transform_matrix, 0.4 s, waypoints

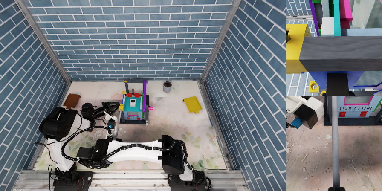R 150 67 179, 70 -3 -71, -4 -100 0, 7. L 399 93 133, 46 -89 0, 0 0 -100, 22. Camera -120 -86 875, 63 1 -78, 0 -100 -2
right matrix: 0.712 -0.039 0.701 0.150 -0.025 -0.999 -0.030 0.067 0.702 0.004 -0.712 0.179; gripper: 0.007
left matrix: -0.887 -0.002 0.461 0.399 -0.461 0.000 -0.887 0.093 0.001 -1.000 -0.001 0.133; gripper: 0.022

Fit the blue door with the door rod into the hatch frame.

right matrix: 0.711 -0.042 0.702 0.149 -0.027 -0.999 -0.032 0.068 0.703 0.003 -0.712 0.179; gripper: 0.000
left matrix: -0.887 -0.004 0.461 0.398 -0.461 0.000 -0.887 0.096 0.003 -1.000 -0.002 0.132; gripper: 0.000
